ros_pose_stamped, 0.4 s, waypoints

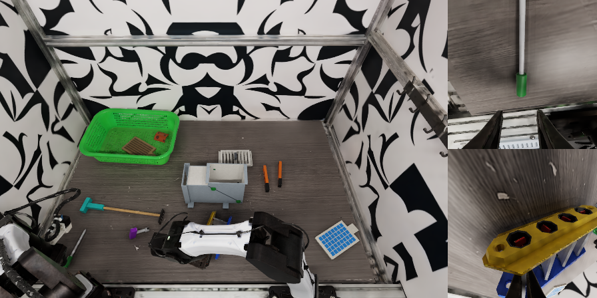R 144 -22 53, 34 -30 -89, 85 -31 43, 4. L 98 442 60, 0 1 -100, -17 -99 -1, 35. Camera -108 -57 884, 62 -1 -79, -1 -100 1
right_pose: {position: {x: 0.1439, y: -0.0222, z: 0.0528}, orientation: {x: 0.806, y: 0.543, z: 0.059, w: 0.228}}
right_gripper: {position: 0.0036}
left_pose: {position: {x: 0.0981, y: 0.4422, z: 0.0603}, orientation: {x: -0.996, y: 0.085, z: 0.002, w: 0.003}}
left_gripper: {position: 0.0355}

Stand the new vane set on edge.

right_pose: {position: {x: 0.1483, y: -0.0247, z: 0.0561}, orientation: {x: 0.801, y: 0.540, z: 0.076, w: 0.247}}
right_gripper: {position: 0.0000}
left_gripper: {position: 0.0356}
